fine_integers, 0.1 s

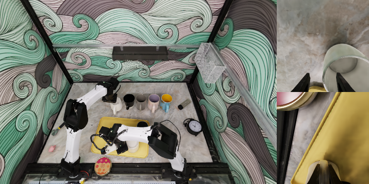R 120 35 53, -1 -3 -100, 92 38 -2, 15. L 459 150 92, 29 15 -95, -1 -99 -15, 47. Camera -133 -67 898, 65 0 -76, 0 -100 0
11979,3530,5302,17415,26039,-410,1476,45916,15004,9209,-29574,495,-4332,4739

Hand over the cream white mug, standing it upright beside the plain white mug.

10166,4257,10887,17326,26361,13,0,45897,14123,12670,-30345,309,-4600,4798
